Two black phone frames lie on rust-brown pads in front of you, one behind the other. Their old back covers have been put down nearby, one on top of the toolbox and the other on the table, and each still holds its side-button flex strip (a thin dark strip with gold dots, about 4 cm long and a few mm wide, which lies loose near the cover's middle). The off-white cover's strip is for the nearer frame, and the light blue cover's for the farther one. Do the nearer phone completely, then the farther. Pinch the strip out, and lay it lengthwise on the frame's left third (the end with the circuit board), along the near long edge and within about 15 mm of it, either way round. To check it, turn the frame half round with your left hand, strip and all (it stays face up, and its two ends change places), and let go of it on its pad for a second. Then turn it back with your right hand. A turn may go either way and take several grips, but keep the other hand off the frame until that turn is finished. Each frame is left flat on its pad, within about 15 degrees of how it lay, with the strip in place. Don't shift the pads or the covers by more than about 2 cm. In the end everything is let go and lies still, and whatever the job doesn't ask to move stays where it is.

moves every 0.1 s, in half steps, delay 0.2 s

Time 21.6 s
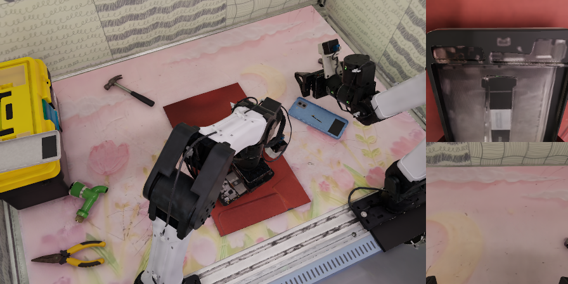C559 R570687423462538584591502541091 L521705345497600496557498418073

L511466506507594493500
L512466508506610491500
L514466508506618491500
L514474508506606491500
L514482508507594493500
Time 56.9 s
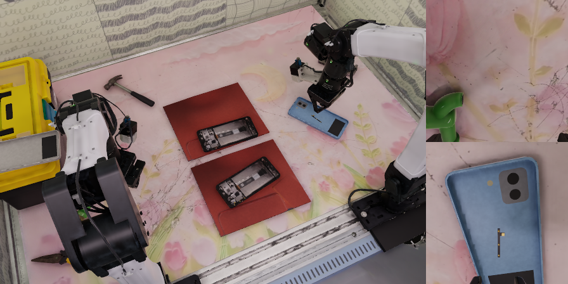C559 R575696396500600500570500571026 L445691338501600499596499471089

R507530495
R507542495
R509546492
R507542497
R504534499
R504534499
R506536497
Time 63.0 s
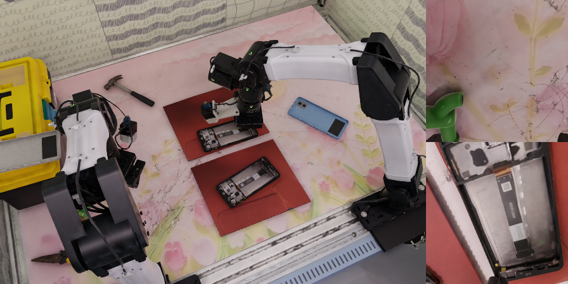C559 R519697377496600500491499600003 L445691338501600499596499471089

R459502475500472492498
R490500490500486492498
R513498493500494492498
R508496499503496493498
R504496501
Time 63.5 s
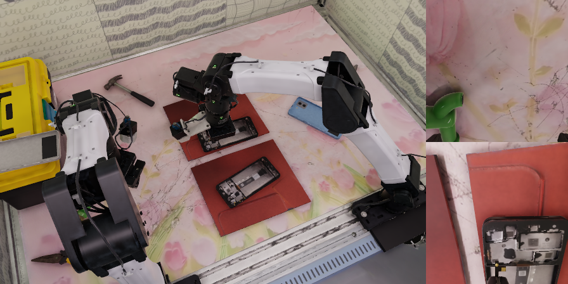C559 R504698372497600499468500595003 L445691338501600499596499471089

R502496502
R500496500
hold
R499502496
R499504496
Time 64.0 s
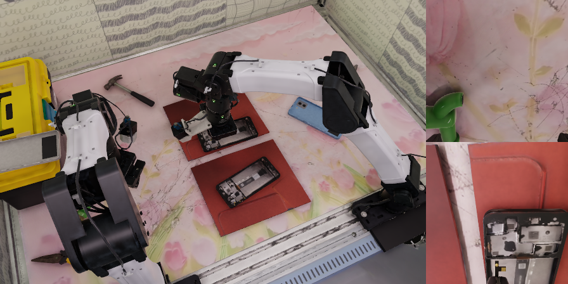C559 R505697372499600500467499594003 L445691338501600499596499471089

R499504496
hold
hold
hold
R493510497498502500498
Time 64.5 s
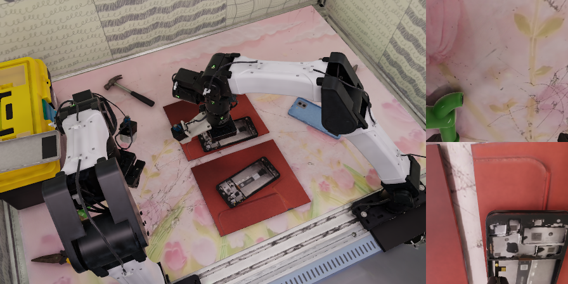C559 R505698371500600501466499594003 L445691338501600499596499471089

R489516494
R486522492
R486522490
R486518492
R487516494499506504498
R487512496499506504498
R491516498498506502498
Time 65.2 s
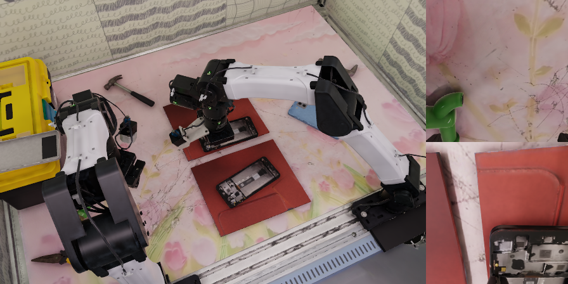C559 R503702370501600500465500594003 L445691338501600499596499471089

R495520497
R497518496
R497514496
R501512496
R503512495
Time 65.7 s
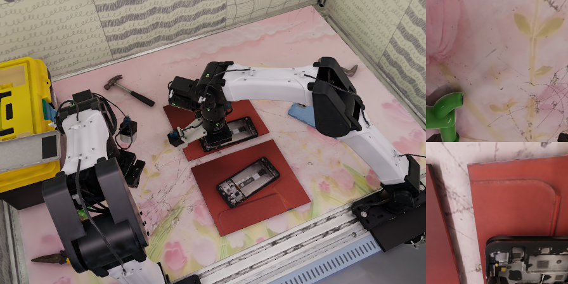C559 R502703370500600501466499594003 L445691338501600499596499471089

R503512495
R503510495
R503508495
R501506496
R501504496
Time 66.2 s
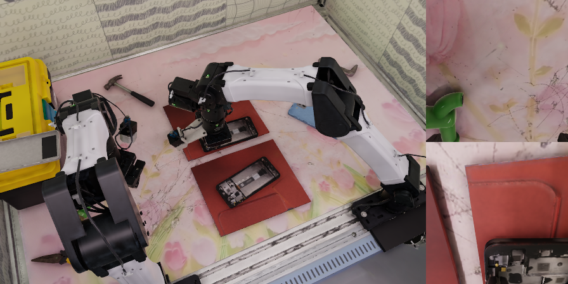C559 R502704370500600501467499594003 L445691338501600499596499471089

hold
hold
hold
hold
R500502498
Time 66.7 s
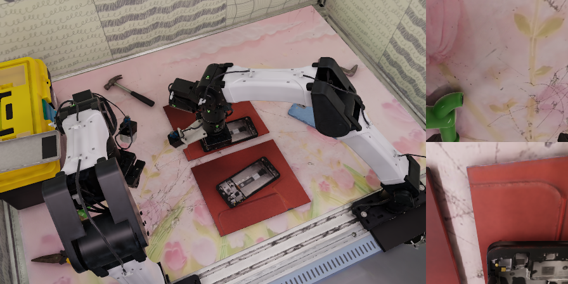C559 R502704370500600500468500595003 L445691338501600499596499471089

R500504498498502500498
R500504498
hold
R500502500500500500516
R500500500500500500516
R500500502500500500513
hold
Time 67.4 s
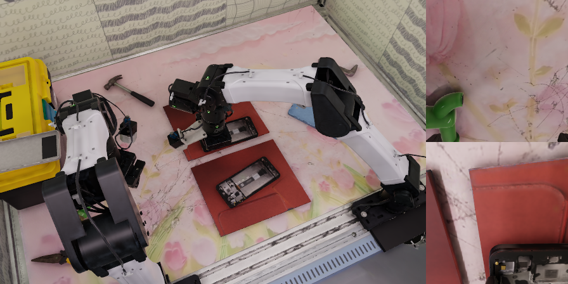C559 R502705369500600499469501595011 L445691338501600499596499471089

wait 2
R500474500
R500446502
R500428502
R498420502
R551432521500500498512
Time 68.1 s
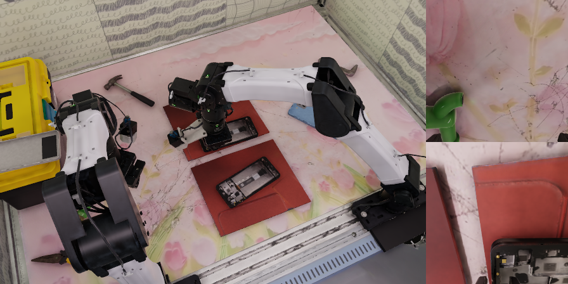C559 R502702369500600499469501595018 L445691338501600499596499471089

R601444540499500496512
R641450557499498496519 L525496516500512500500
R637428580505498507513 L548494529500522500500
R622426587509494517519 L588490556500538500500
R617440579509490517512 L612490576500548500500
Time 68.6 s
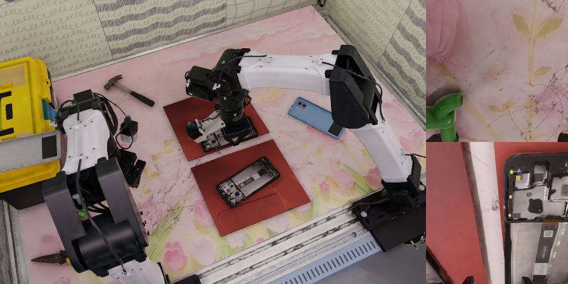C559 R518697373508600495471507595039 L447691339501600499595499468089

R622460574509488513518 L626496584498554500500
R624472572508486511512 L628502582496554501500
R628476573508486511518 L625504578496554501500
R628476575508486511512 L623506578496554501500
R628478575510484510516 L623516578494556501500
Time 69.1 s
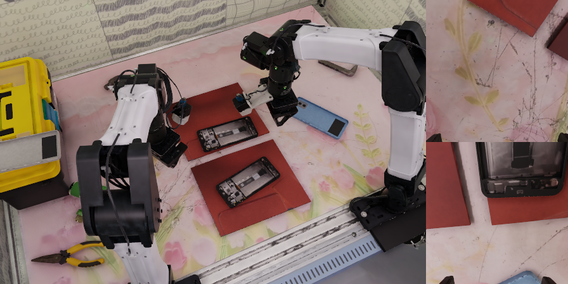C559 R546692388504600495473506596068 L471689355500600501578500437089

R628482571510484508510 L624528576494556501500
R609484559509482506510 L622546572492554501500
R589484548509482506505 L619560567493552503500
R548480529509484506500 L596560555493542503500
R519476515509484504500 L575558543493534503500
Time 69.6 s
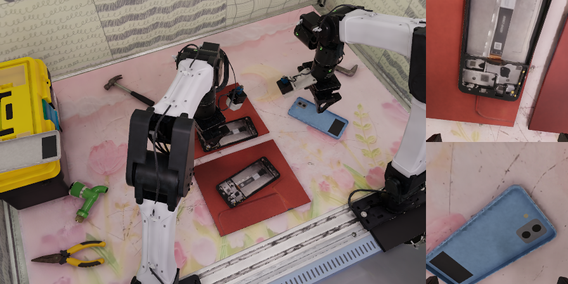C559 R573693402502600495474506596089 L498692374501600502549502413089

R503474506509488504500 L538538519492522501500
R501474504507490503500 L515522503494512501500
R500474502507494503500 L497512493494504501500
R500474502507494503500 L495510495494502501500
R502476502507496503500 L497510494
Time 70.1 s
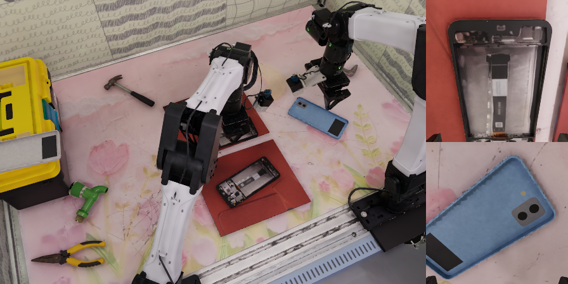C559 R578693404501600495469505595090 L512699382500600501533501406089

R502482500 L497510494
R502494500 L498510498
L498510500
L498508500
L498506500
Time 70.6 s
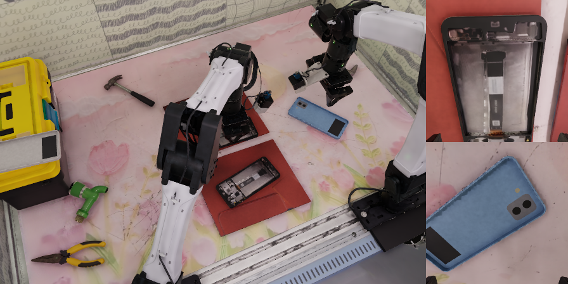C559 R577690405499600499466500594090 L511699381500600500532500405089

hold
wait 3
L502514502
L501526504500498500500
L501536504
L501542504
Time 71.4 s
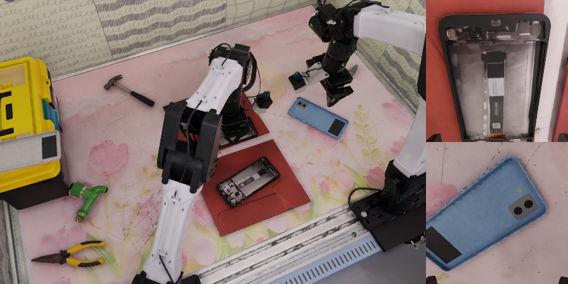C559 R578690404499600499466501594090 L511700381500600499532499405089

L498540502
L498536502
L500528502
L500524502
L500518502
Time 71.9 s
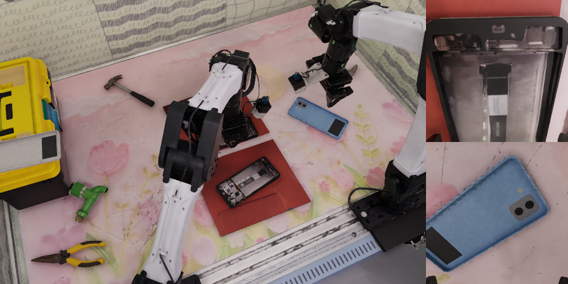C559 R578690404499600498466501594090 L511706381500600498532498405089

L500516500
L500514498
L500512498
L499512496
L499512496
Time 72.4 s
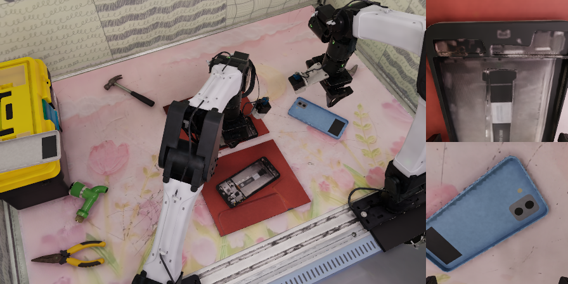C559 R578690404499600498466501594091 L511707382500600499532499405089

L499510496
L500506498
L500506498
L500504500
L502502500
L502502500500500500495
L502502500500500500495
L502502500500500500494
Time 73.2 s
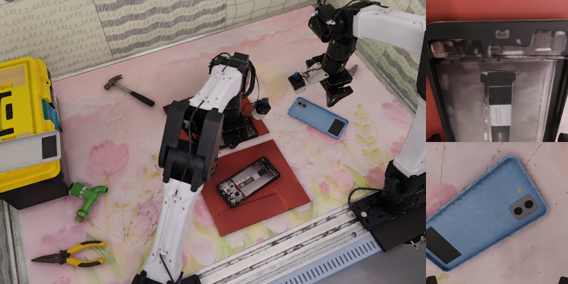C559 R578690404500600499466501594091 L511708382500600499532499405089

L502502498498500500494
L501502496498500500494
L501502496498500500494
L503502493498500500494
L501502494498500500494
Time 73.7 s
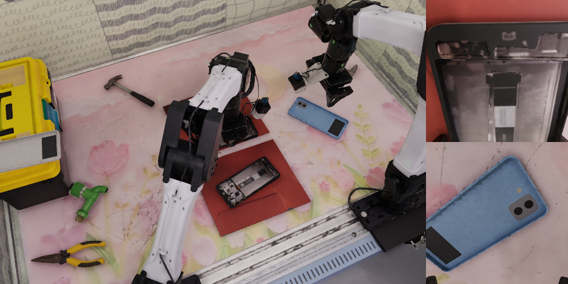C559 R578690404500600499466501594091 L511708382500600500533500405079

L501502494498500500494
L499502496498500500494
L499502496498500500495
L499502496498500500495
L499478496498500500507
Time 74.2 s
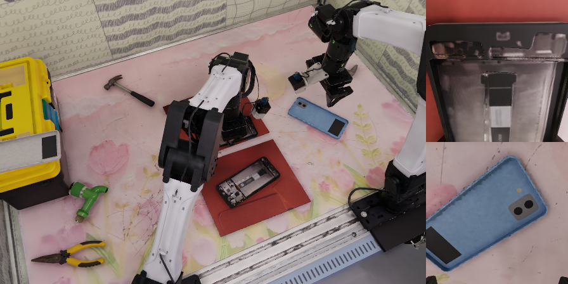C559 R578690404500600499466501594091 L511708382500600500533500405073

L499454496
L499444496
L500440502
L501452508
L502464510
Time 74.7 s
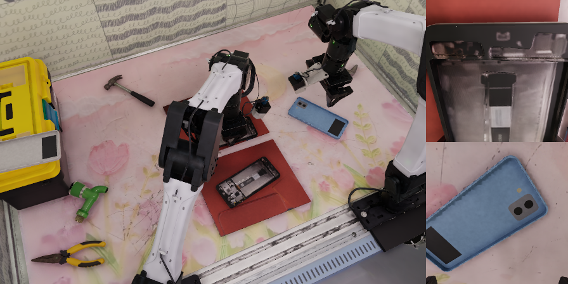C559 R578690404500600499466501594091 L511705381499600496533497406073

L497468519508526499500
L497470527509552496500
L496480531509574496500
L495492529507586497500
L494504523508564499500
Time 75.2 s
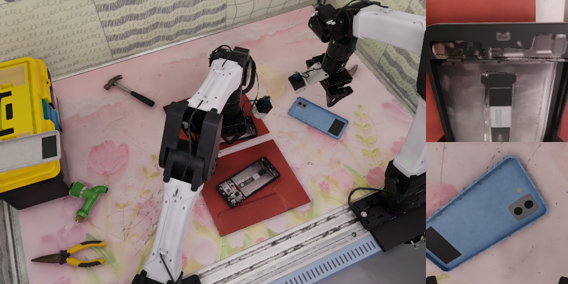C559 R578690404500600499466501594091 L511703381499600495521496402073

L494512522508542499500
L498510521510522498500
L498508523512512498500
L499504525512508498500
L499502525512506498500
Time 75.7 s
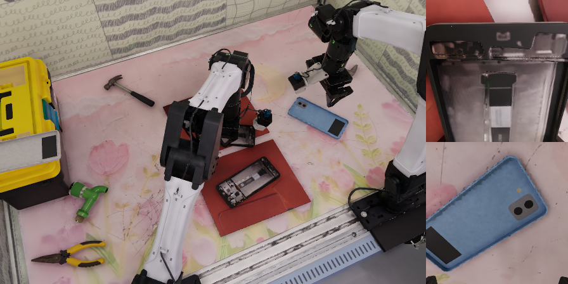C559 R578690404500600499466501594091 L510707381499600494491494401073

L499502525512504498500
L499502525512504498500
L499502525510504498518
L501502524510504498518
L499502527512502498512
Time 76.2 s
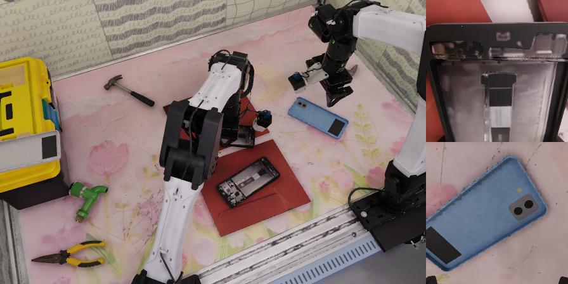C559 R578690404500600499466501594091 L510707381499600494490494401073

L501504536516502499500
L501504536516502499500
L501504536516502499500
L500476533516502499500
L497446529516502499500
L498434531516502497500
L498424531516502497500
L496436523512474500500
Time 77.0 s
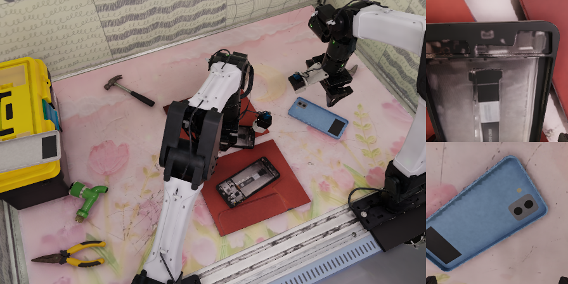C559 R578690404500600499466501594091 L510706379499600492489492401090

L494454513509446502500
L492466510507400503500
L494472511507364503500
L495472515509338502500
L495472517511326504500
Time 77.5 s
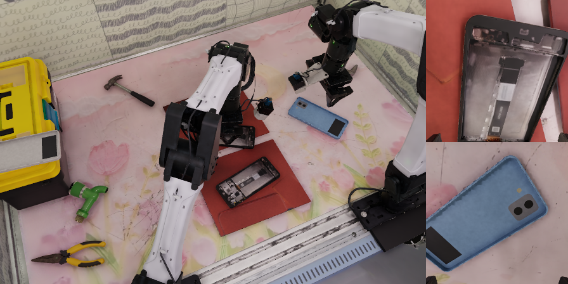C559 R578690404500600499466501594091 L511701381500600494516494402090

L495472517511318504500
L495472517511316504500
L496478519511314504500
L496482519511314504500
L496488519511312504500
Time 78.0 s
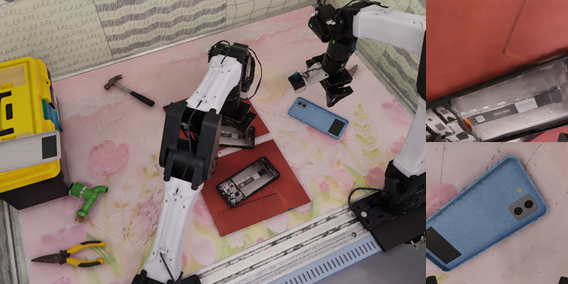C559 R578690404500600499466501594091 L511701381500600495593498463090

L496492519511312504500
L496494521511312504500
L496492523513312504500
L494490523513336504500
L494488523513358504500
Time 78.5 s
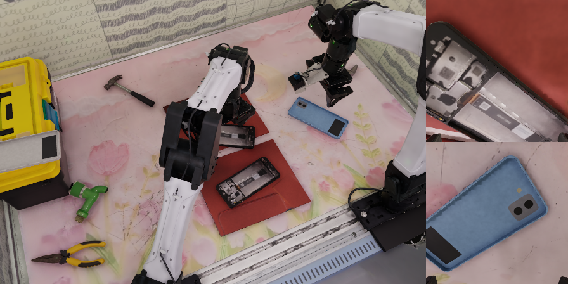C559 R578690404500600499466501594091 L511703380500600494574504567090

L495478525513404504500
L494474523515442501500
L492474522513470502500
L492474522513484502500
L492472522513492502500
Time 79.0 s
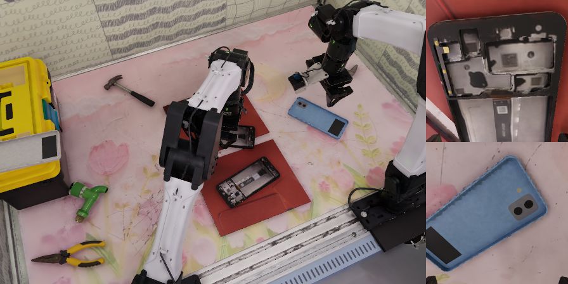C559 R578690404500600499466501594091 L511705380500600494516506598090

L492470522513494502500
L494472520513496502500
L493472518511498502500
L495474515511500502500
L498474513508502500500
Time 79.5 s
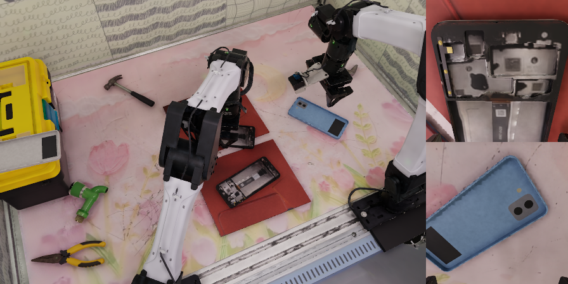C559 R578690404500600499466501594091 L511705381500600495511505599090

L499482506
L500492502
hold
L499506496
L499506496
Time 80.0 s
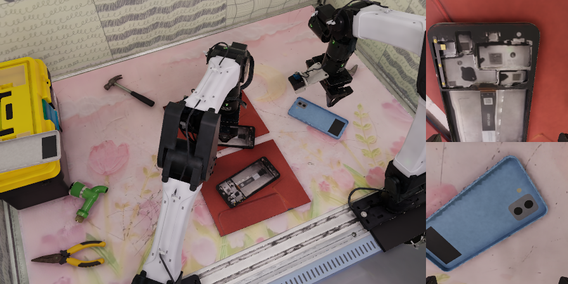C559 R578690404500600499466501594091 L511701383500600501510499599090

L499506496
L499506496
L499506496
L499506496
L499506496
L499506496
